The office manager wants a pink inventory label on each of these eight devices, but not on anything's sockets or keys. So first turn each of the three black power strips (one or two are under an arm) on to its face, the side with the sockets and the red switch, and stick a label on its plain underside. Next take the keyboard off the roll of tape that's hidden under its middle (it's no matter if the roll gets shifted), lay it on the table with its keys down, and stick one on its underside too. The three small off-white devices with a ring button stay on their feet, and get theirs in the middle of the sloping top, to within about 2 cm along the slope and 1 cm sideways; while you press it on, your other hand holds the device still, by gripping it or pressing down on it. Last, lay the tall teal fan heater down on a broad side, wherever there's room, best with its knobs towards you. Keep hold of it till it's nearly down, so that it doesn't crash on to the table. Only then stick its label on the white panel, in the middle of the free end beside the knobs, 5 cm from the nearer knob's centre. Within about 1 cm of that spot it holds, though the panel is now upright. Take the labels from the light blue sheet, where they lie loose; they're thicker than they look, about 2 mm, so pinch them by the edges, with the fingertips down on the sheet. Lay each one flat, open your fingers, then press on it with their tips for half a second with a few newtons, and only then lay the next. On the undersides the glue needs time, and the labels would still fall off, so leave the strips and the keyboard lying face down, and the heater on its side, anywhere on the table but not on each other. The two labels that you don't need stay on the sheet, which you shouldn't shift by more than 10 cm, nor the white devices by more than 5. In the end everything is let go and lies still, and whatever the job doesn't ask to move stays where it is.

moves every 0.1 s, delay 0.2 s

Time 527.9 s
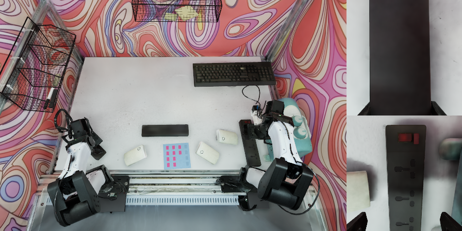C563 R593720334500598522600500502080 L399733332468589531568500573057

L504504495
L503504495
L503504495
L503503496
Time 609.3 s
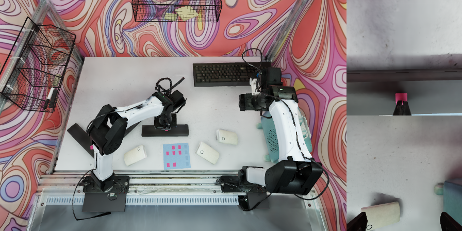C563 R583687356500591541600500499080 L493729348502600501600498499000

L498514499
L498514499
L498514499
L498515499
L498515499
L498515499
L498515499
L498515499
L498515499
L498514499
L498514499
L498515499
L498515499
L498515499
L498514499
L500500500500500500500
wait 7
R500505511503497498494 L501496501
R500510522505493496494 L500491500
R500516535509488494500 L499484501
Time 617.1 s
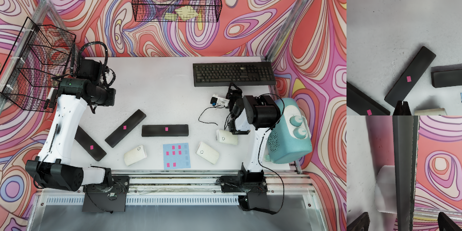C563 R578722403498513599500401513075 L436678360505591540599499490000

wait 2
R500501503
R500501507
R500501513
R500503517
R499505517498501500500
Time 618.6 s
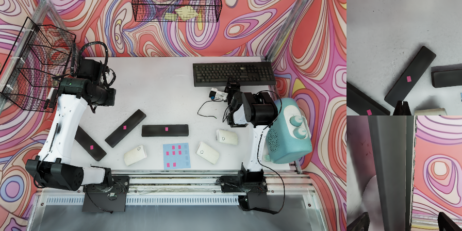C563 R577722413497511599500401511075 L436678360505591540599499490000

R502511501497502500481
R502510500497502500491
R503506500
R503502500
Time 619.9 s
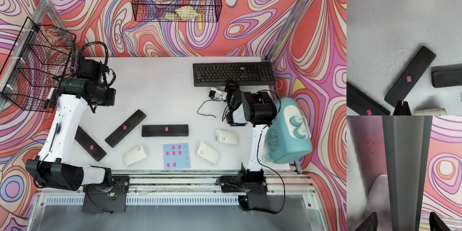C563 R577724414499514599500401514057 L436678360505591540599499490000

R500498500501500500460
R500498500501500500460
R500498500500500500463
R500504498498500500476
R500504498498500500476
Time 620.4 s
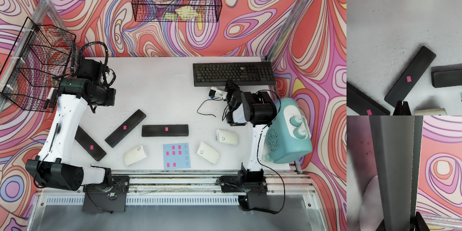C563 R577723415499512599500401512025 L436678360505591540599499490000

R500504498498500500476
R500497498
R500490498
R500479498
R500469498
R500459499
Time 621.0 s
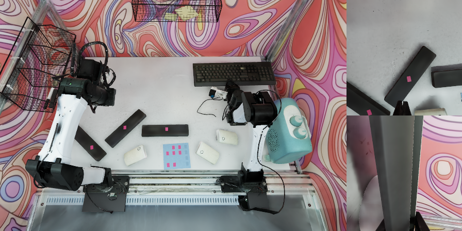C563 R577723415499514599500401514025 L436678360505591540599499490000

R500450500504500500490
R500454501507500500490
R500457503510500500490
R500461504512500500490
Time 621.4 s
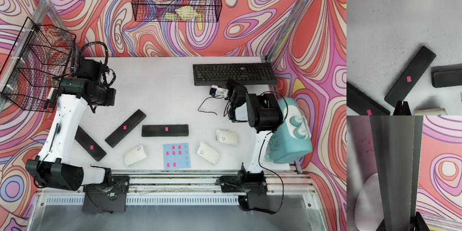C563 R577720414499524597500403524025 L436678360505591540599499490000

R500461505513500500490
R500461505513499500490
R500461505513500500490
R500462505513500500490
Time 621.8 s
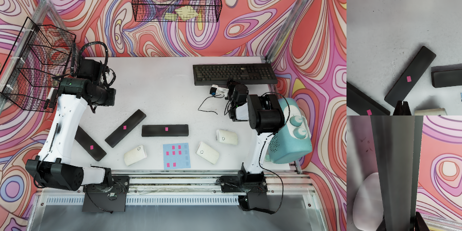C563 R577719413499525597500403525024 L436678360505591540599499490000

R500464505513500500490
R500469504512500500490
R500473504511500500490
R500474504511500500490
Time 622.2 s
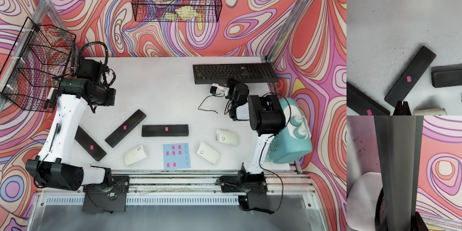C563 R577716413500524597500403524023 L436678360505591540599499490000

R500476504510500500490
R500479503509500500490
R500484502507500500490
R500490502505500500490
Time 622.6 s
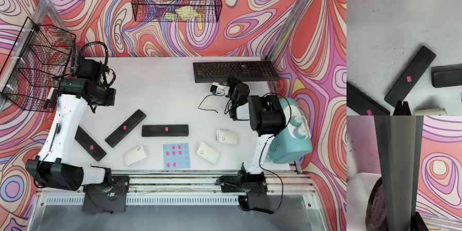C563 R577713414500519598500402519023 L436678360505591540599499490000

R500495501
hold
R500502500
R500503500
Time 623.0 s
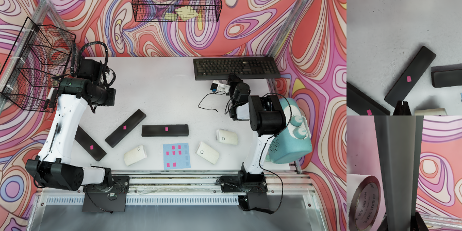C563 R577709415500513599500401513023 L436678360505591540599499490000

R500503500
R500503500
R500503500
R493494496496498502490
R487484492494497505490
R477470485490495509490
R470461481488494513490
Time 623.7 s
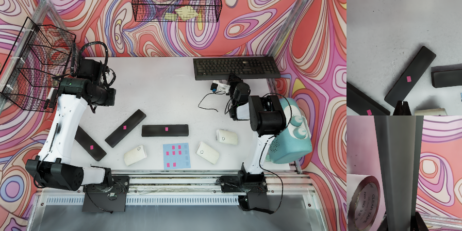C563 R577708414499514599500401514023 L436678360505591540599499490000

R466462478484493515490
R466470478480492515490
R466476479477492516490
R465478479475492516490
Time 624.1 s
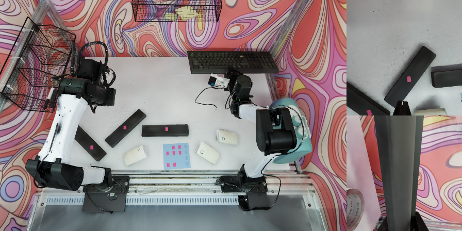C563 R568689409492516598510402517023 L436678360505591540599499490000

R464475476474492516490
R462471474474492517490
R461466471474491517490
R461464469474491518490
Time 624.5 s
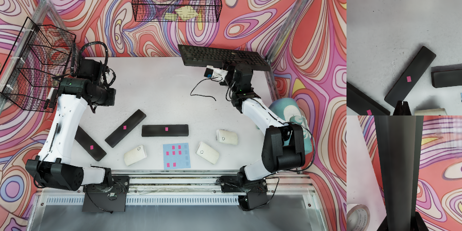C563 R557674404480527594523408531023 L436678360505591540599499490000

R460467466472492518490
R459471464470493518490
R461487463467497516490
R463503465465500514490
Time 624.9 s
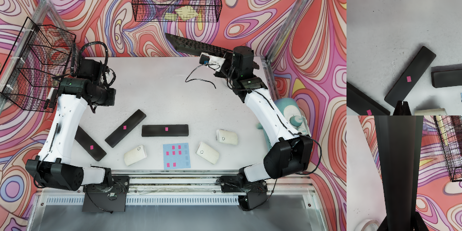C563 R544655397466535587535419546023 L436678360505591540599499490000

R467527471461504510490
R470546475457508507490
R475554477457511504490
R478551475458512503490
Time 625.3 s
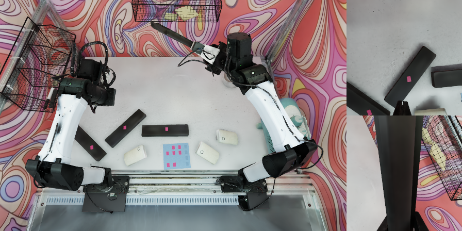C563 R530642388456544578545435562023 L436678360505591540599499490000

R481543474460513503490
R481535474462513503490
R480534472463513503490
R480537470462513502490
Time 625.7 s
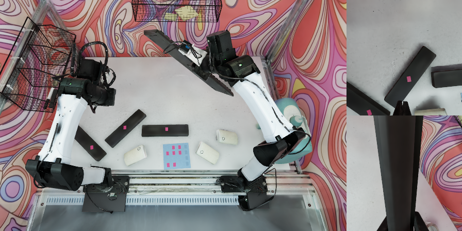C563 R520649382457563565554461574023 L436678360505591540599499490000

R480541468461513502490
R480543467460512501490
R483543470461514503490
R486542472461515504490
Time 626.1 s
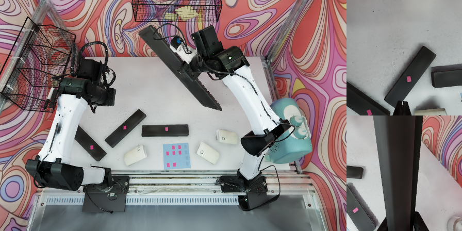C563 R510649377456572554564483575023 L436678360505591540599499490000

R492541478464518505490
R495539484467520506490
R497537489470522507490
R496537493472522508490
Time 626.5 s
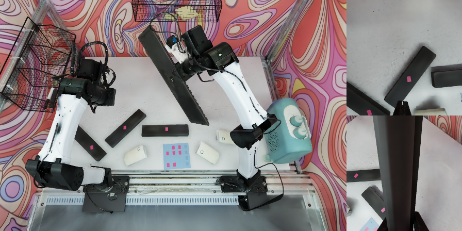C563 R504653374453577543574507567023 L436678360505591540599499490000

R496536496474523509490
R496530497477523511490
R496521497479524513490
R497512497481524514490
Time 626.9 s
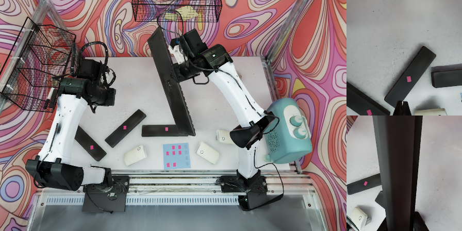C563 R502661375454580539584525548023 L436678360505591540599499490000

R497507497482524515490
R497508498482524515490
R498512497481524514490
R497515498481523514490
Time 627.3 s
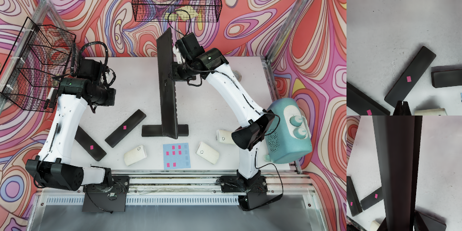C563 R500664378452578541588541524023 L436678360505591540599499490000

R489522503482522516490
R482527508483521518490
R474530512487517518490
R469530513490513518490
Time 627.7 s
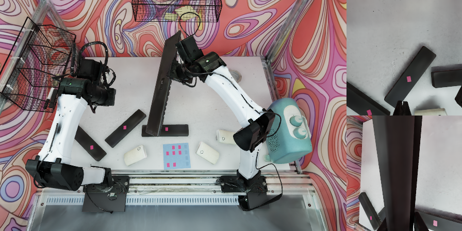C563 R498668381451575544583555500023 L436678360505591540599499490000

R466528514493510517490
R472523511493507513490
R474524511494505511490
R477529511493504508490
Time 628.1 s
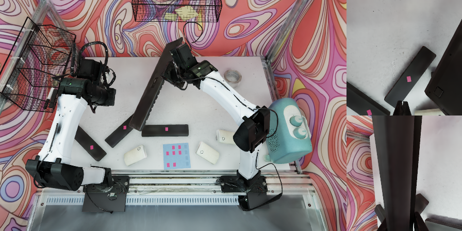C563 R491674386445568549573568488023 L436678360505591540599499490000

R479536510492503506490
R481539507491502504490
R484538505491501503490
R486534503491501502490
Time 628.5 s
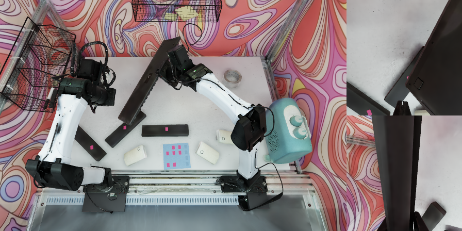C563 R485675390441560553564575487023 L436678360505591540599499490000

R487530502492501502490
R488529501492500502490
R488530501492500502490
R489532501492500501490
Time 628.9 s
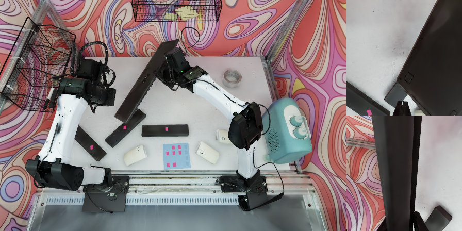C563 R482678392440558554561578485023 L436678360505591540599499490000

R490532500492500500490
R492531498491500500490
R494529497491499499490
R495528497492499499490
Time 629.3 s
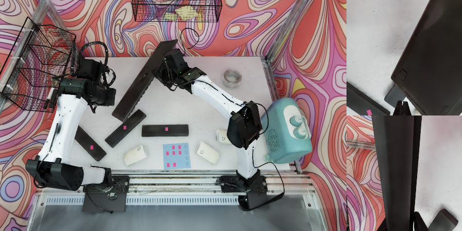C563 R480679394438556555559579485023 L436678360505591540599499490000

R496527497492499498490
R496528497492499498490
R497526496492499498490
R499519496494499498490
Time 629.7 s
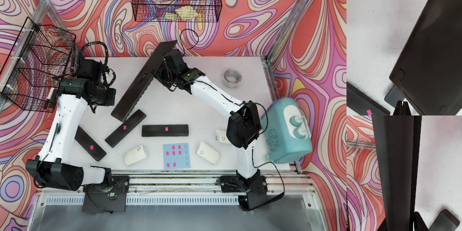C563 R479680394438556555558580484023 L436678360505591540599499490000

R500509496496500499490
R501501497
R501499498
R501498498
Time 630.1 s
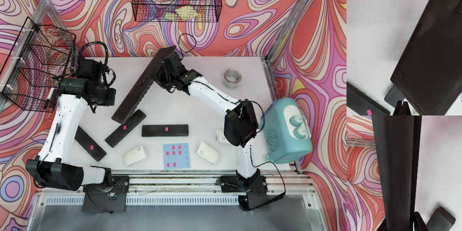C563 R479686393438560551559578480023 L436678360505591540599499490000

R501498498
R501498499
R501497499
R501496500
